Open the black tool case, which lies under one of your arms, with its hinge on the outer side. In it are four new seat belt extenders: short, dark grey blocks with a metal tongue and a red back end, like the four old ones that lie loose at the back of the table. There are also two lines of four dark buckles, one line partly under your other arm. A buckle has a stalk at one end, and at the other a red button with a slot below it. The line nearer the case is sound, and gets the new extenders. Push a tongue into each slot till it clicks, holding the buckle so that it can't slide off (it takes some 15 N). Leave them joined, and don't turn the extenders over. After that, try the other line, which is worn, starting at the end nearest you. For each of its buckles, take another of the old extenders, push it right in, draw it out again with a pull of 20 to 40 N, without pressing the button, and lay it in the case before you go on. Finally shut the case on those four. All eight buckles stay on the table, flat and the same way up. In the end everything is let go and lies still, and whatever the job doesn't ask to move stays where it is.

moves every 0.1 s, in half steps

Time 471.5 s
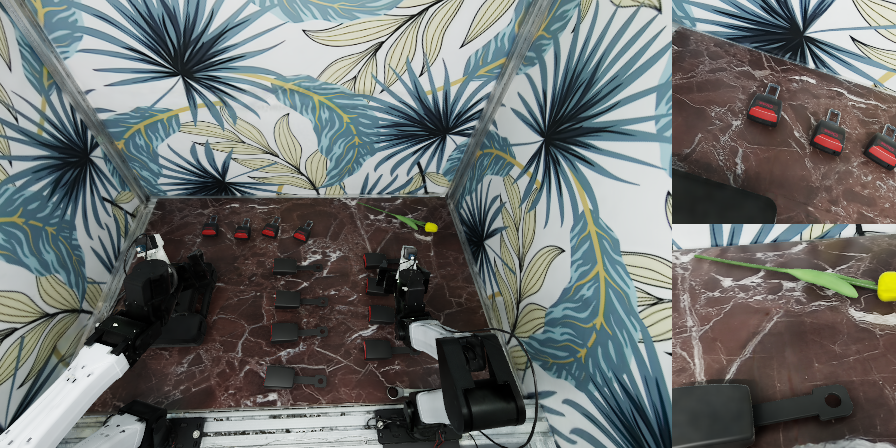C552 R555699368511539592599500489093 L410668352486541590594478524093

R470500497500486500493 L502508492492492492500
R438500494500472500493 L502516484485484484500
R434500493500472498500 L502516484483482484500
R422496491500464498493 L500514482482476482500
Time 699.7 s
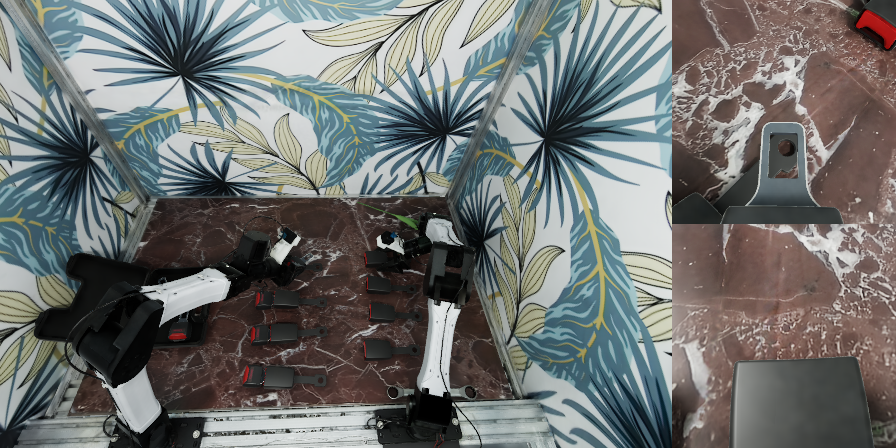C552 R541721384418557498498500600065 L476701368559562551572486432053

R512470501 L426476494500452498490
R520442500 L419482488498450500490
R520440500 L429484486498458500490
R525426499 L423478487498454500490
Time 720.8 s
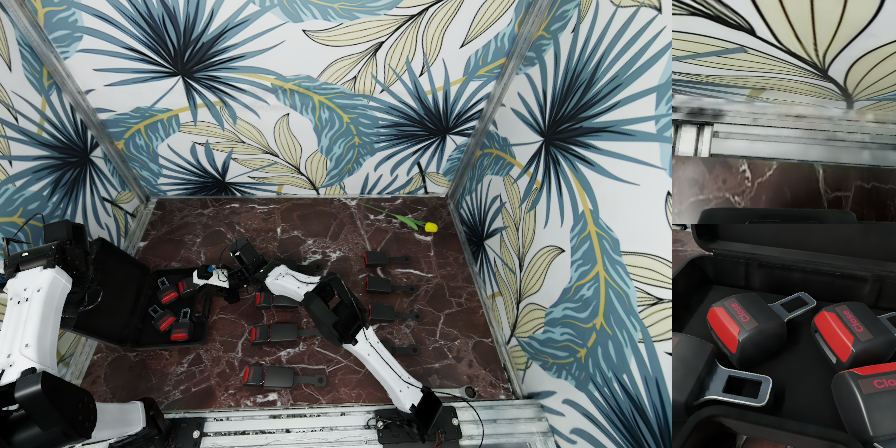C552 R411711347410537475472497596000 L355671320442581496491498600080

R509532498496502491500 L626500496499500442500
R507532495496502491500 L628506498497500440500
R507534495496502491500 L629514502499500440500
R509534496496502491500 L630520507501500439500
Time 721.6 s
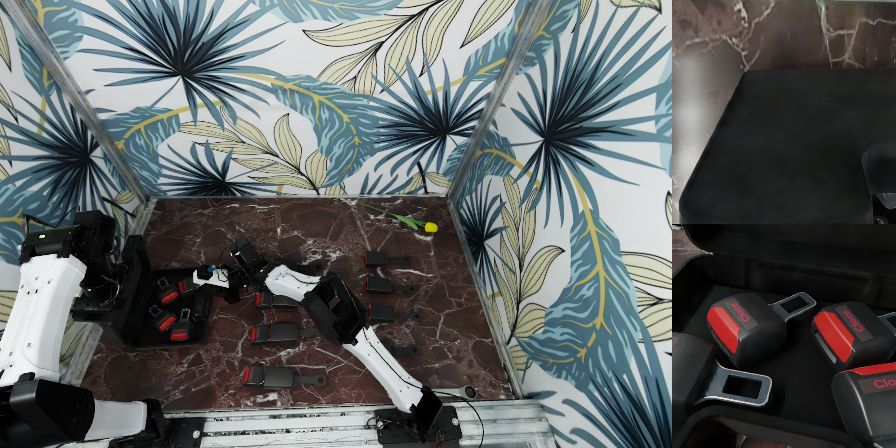C552 R411711347410537475472497596000 L383672322478597500494498600080

R509532496496502491500 L624558522507496440500
R507532495496502491500 L611560525507496448500
R509534498496502491500 L593562525509494459500
R509532498496502491500 L580562526511496468500
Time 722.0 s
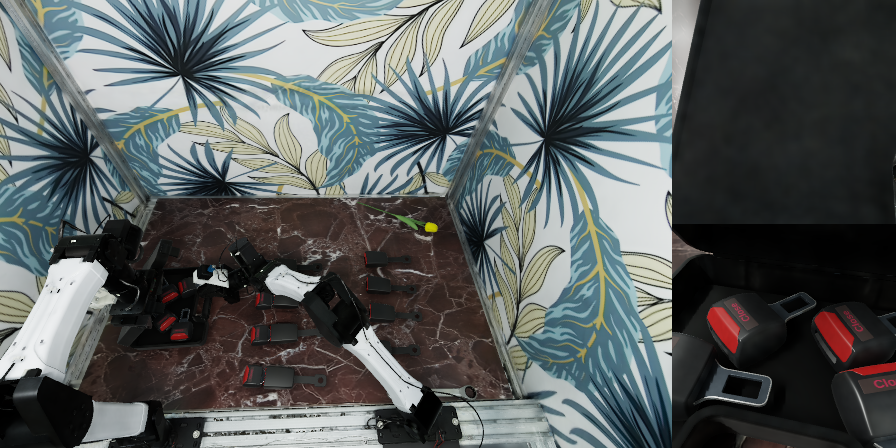C552 R411711347410537475472497596000 L400682324503600500493500600080

R509532498496502491500 L566562527512496476500
R507532495496502491500 L555562527514496483500
R507532495496502491500 L547566527514498491500
R509534496496502491500 L541570528513498495500
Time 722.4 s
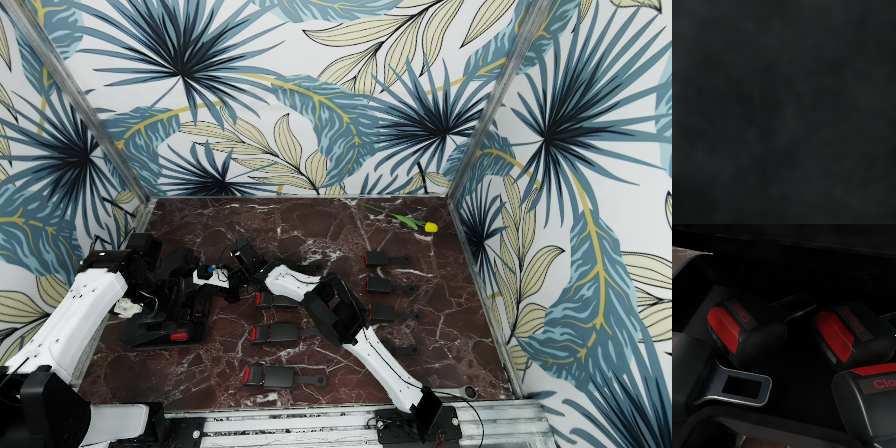C552 R411711347410537475472497596000 L409693324513599502493499600080

R509532498496502491500 L533574526511498498500
R509532498496502491500 L527574525510498500500
R509532498496502491500 L520568519508498502500
R509532496496502491500 L513562513505500503500
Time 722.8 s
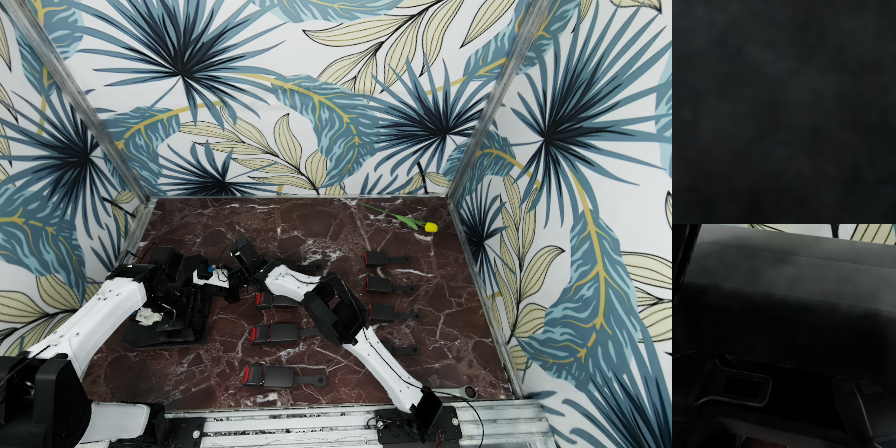C552 R411711347410537475472497596000 L414705325515599502493499600080

R507532495496502491500 L505546505503500505500
R509534496496502491500 L500536498499502504500
R509532496496502491500 L497520497499502504514
R509532498496502491500 L495510497499502504513
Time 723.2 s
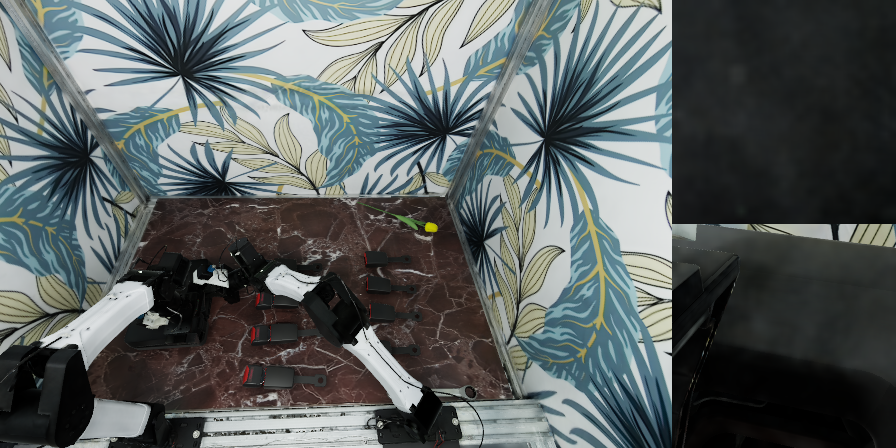C552 R411711347410537475472497596000 L415711325514599502493499600088

R509534496496502491500 L497502497499502504509
R509534496496502491500 L499500496
R509532496496502491500 L499500494
R509534498496502491500 L501500494
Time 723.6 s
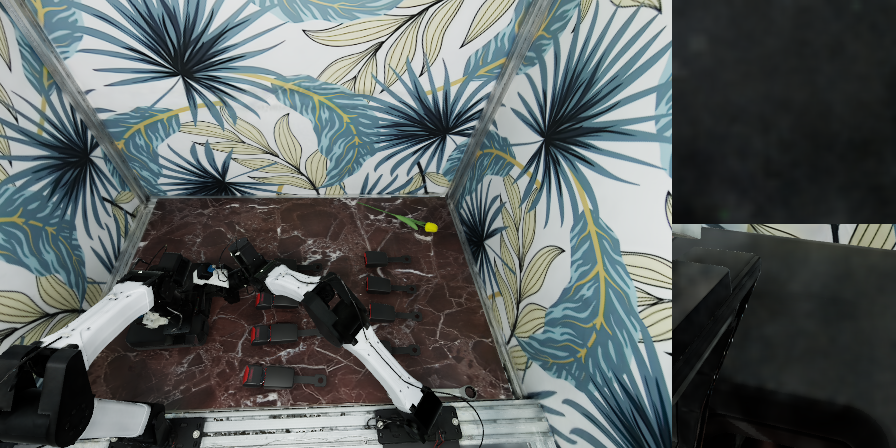C552 R411711347410537475472497596000 L414711325513599502493498600092

R510524494493502486500 L499466475489500502500
R510514492490502481500 L497432458481500502500
R513470489488502481500 L496400483492500500500
R515426489489500483500 L496382509506500499500
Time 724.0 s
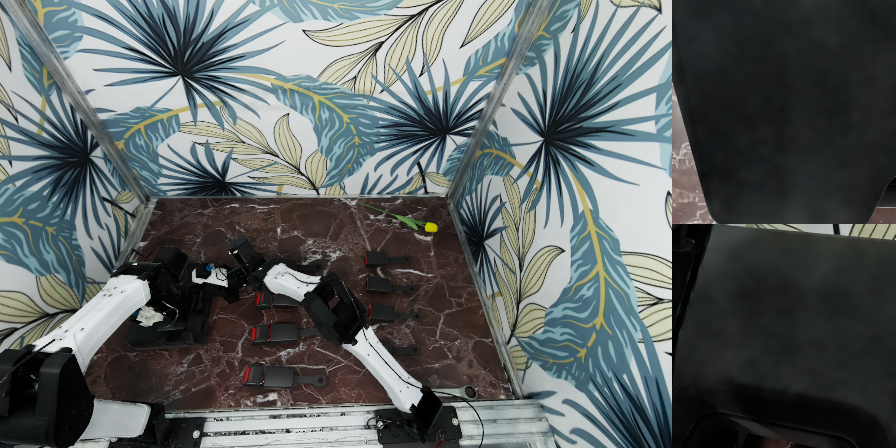C552 R411711347412541475473501596000 L414703324512599499494502600092

R526376496497500493500 L498414508509500498500
R533326501505500505500 L499450496
R526330502509498514500 L499480485
R510334502517494524500 L498486489
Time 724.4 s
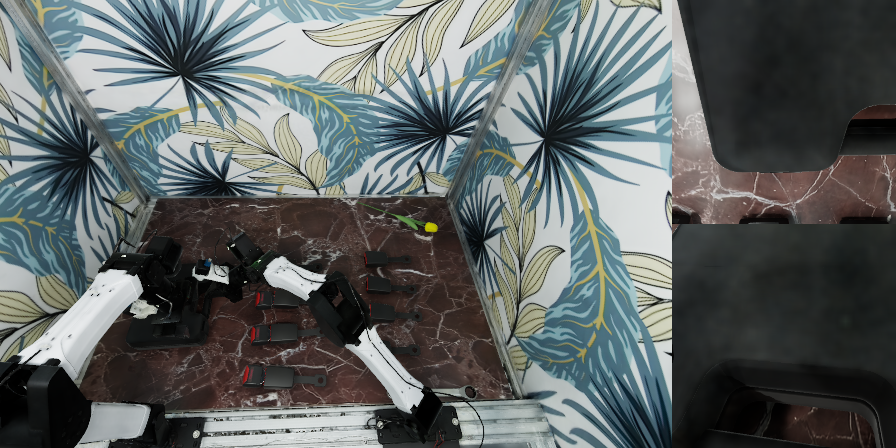C552 R416708346417550474477512597000 L414696325512599500495500600092

R497348503520494529500 L499486496
R491364502520492529500 L500486498
R490366500520492529500 L502486500
R487364501520492531500 L502488502
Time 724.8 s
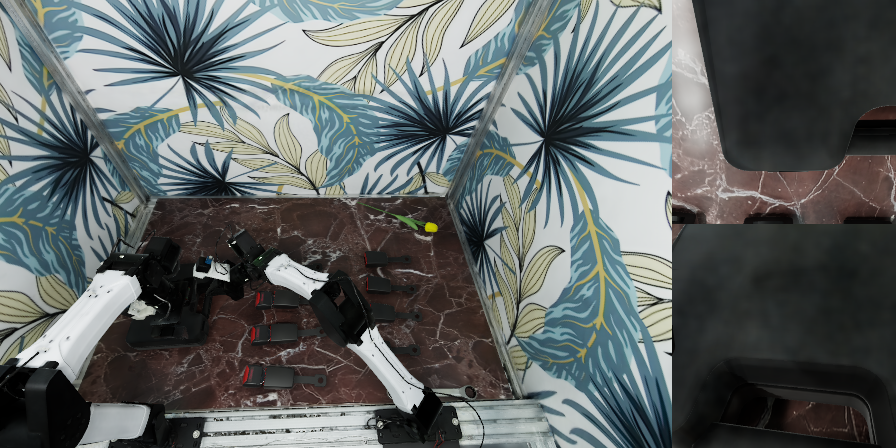C552 R417706347417550475478511597000 L414695324512599500494500600092

R487366501520492531500 L501490504
R488378499516492528500 L502496502
R490404500513494523500
R494442501509496514500
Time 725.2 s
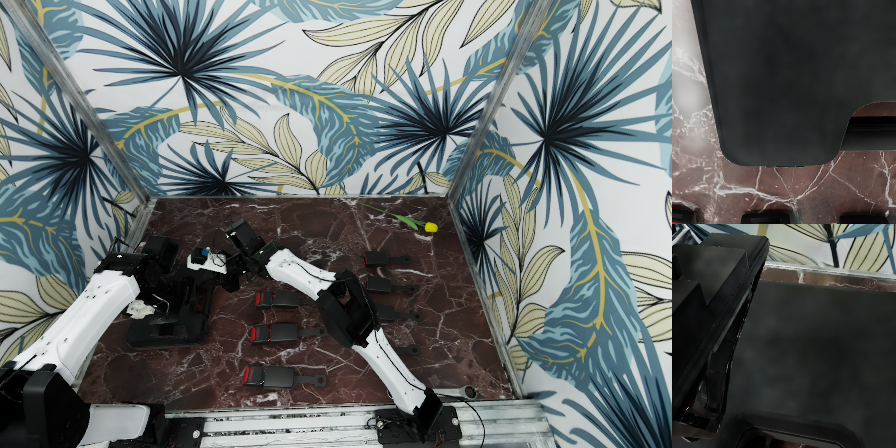C552 R416691347413542475474502596000 L414694324512599501494499600092

R496476501505498507500
hold
R500508502
R500510502
R500510502
R502508502
R500508502
R500508502
R500508502
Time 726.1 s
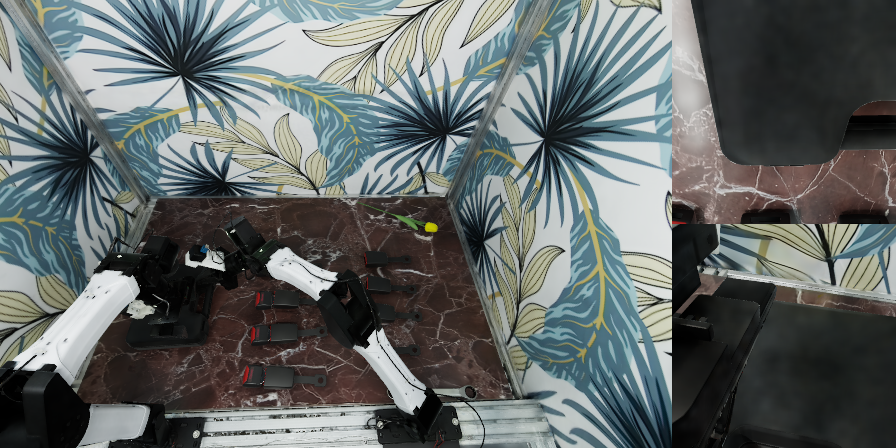C552 R415688347412540475473499596000 L414694324513599501494499600092

R502510502
R502510502
R502510500
R530508505498502498523
R560506507498502498523
R587500507498500498537
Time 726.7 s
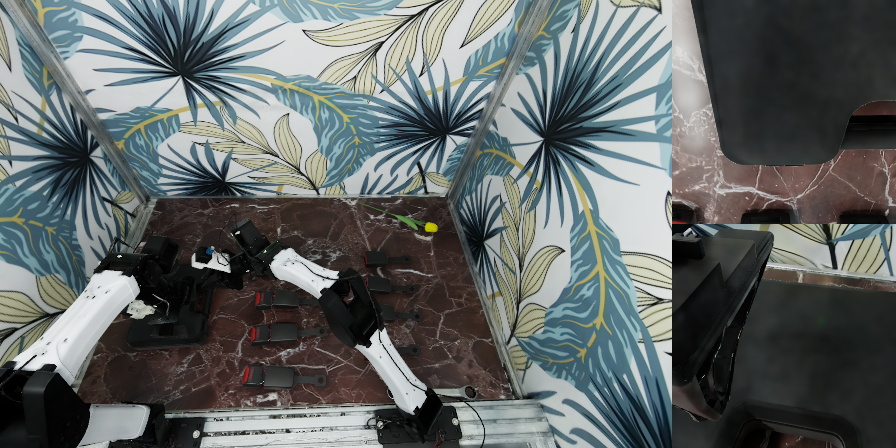C552 R420693348413543476475503597027 L414694324513599501494499600092

R597474507502498502524
R585452503506496508536
R574452492506494510524
R559466485505492507513
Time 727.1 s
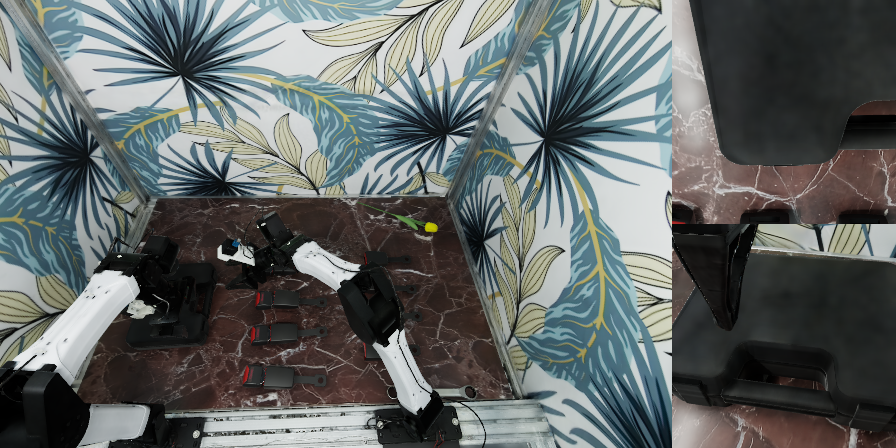C552 R434689352412542479477501597068 L414694325513599502494499600092

R539482482501492504500
R531488482499492504524
R531490480498494502523
R533488479498494502512
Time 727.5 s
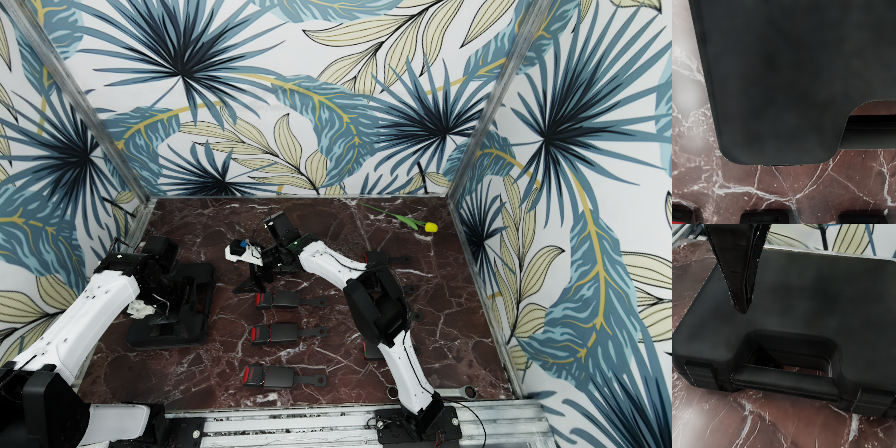C552 R438689351412542478475500597091 L414694325513599502494499600092

R533482483
R532480487
R528484484
R527488481
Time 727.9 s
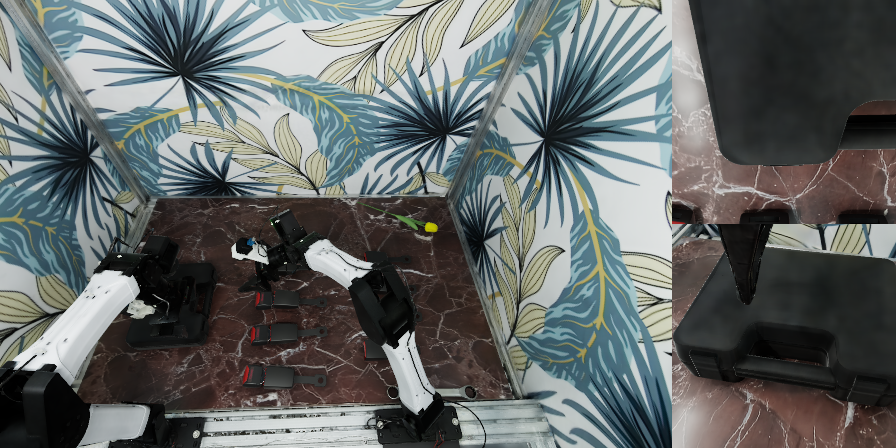C552 R442688352412541478475499597091 L414694325513599502494499600092

R527490479496496501500
R523488481
R517488481
R511486480
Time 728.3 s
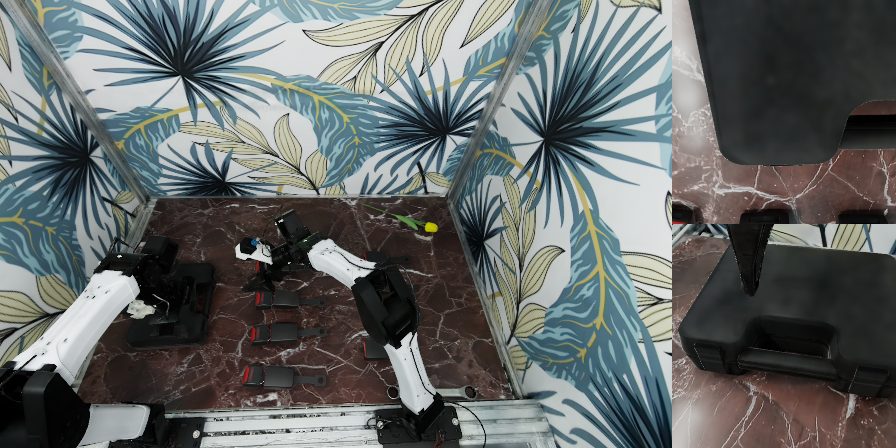C552 R444688352412541478476500597091 L414694325513599502494499600092

R509488479
R509488479
R509488479
R506488483
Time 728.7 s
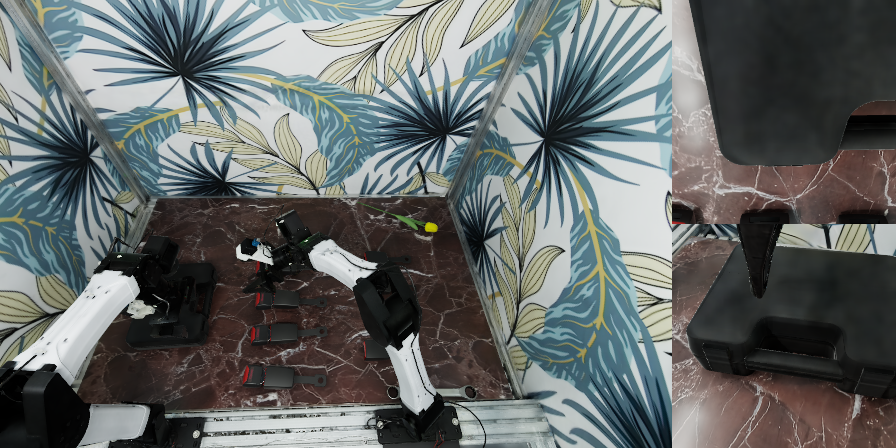C552 R445687351412541477475500597091 L414694325513599502494499600092

R505492489
R501500494
R501506496
R500506498
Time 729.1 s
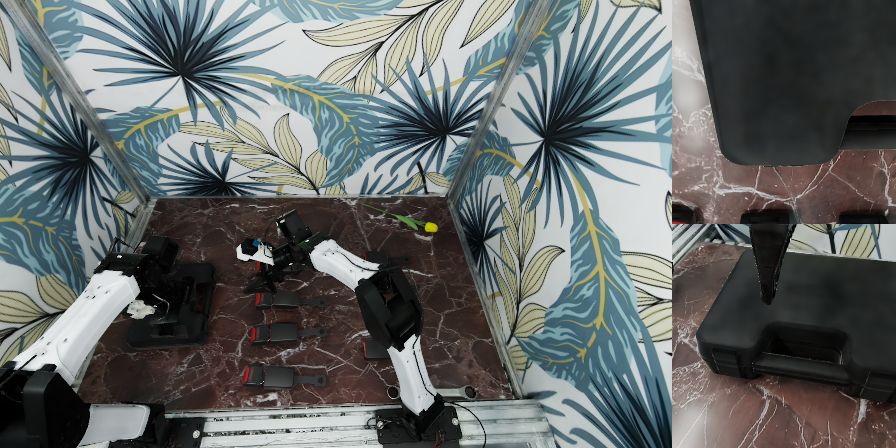C552 R445686350412540476474501597091 L414694325513599501494499600092

R500504500
hold
hold
hold
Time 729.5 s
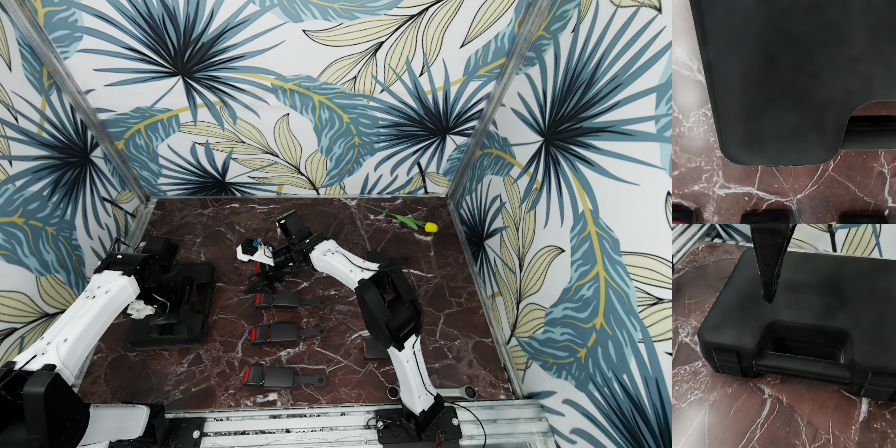C552 R445686350412540476474501597091 L414694325513599501494499600092

hold
hold
hold
hold
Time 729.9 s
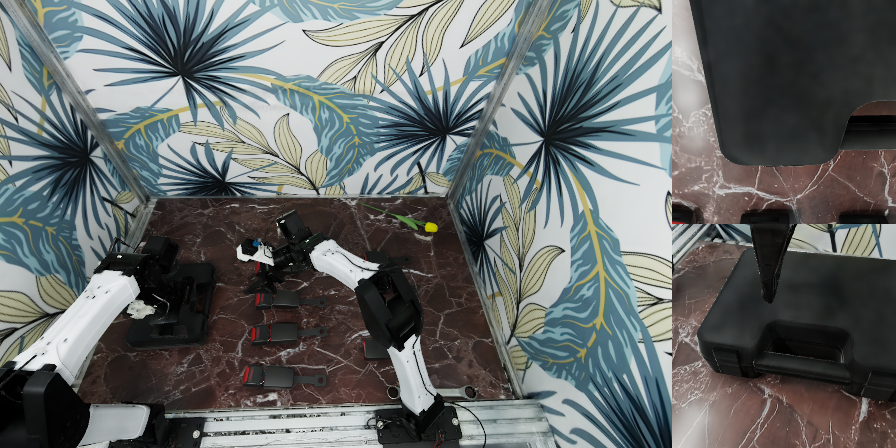C552 R445686350412540476474501597091 L414694325513599501494499600092

hold
hold
hold
hold
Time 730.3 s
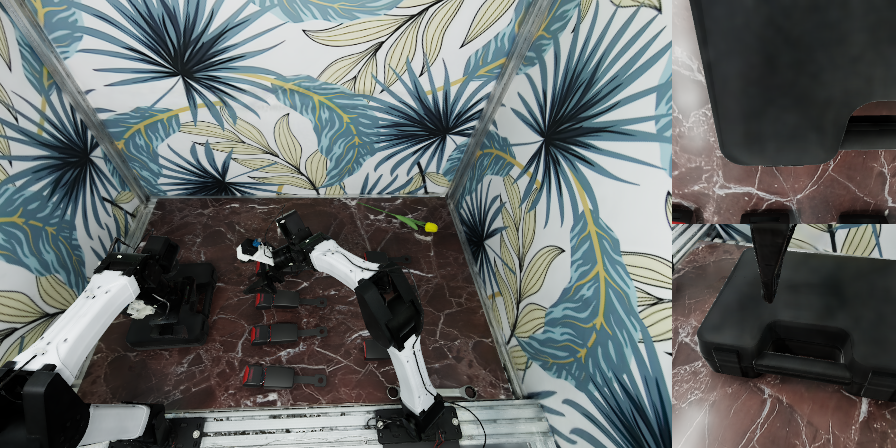C552 R445686350412540476474501597091 L414694325513599501494499600092

done
